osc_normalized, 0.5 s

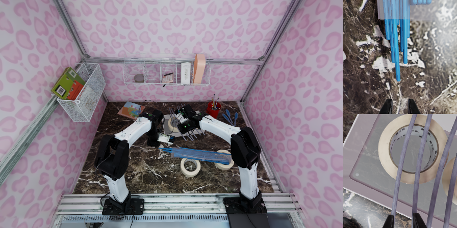R 418 -8 98, 38 27 -89, 56 -83 -1, 20. L 302 145 99, -3 -14 -99, -99 16 1, 18. Camera -104 70 871, 64 -1 -77, -1 -100 0

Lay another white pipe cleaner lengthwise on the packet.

[0.079, 0.099, -0.011, -0.010, 0.006, -0.100, 0.56, 0.000, 0.000, 0.000, 0.000, 0.000, 0.000, 0.60]
